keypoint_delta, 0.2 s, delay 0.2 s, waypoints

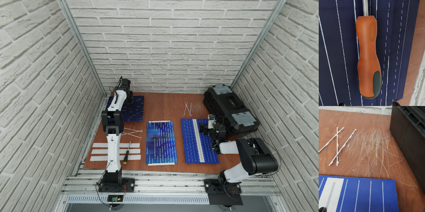R 351 796 499, 0 39 92, 100 -8 4, 94. L -239 782 711, -3 89 45, -4 -45 89, 47. Camera 878, 0 77 64, 100 0 0

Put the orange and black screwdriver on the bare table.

L497504498500505492501499499
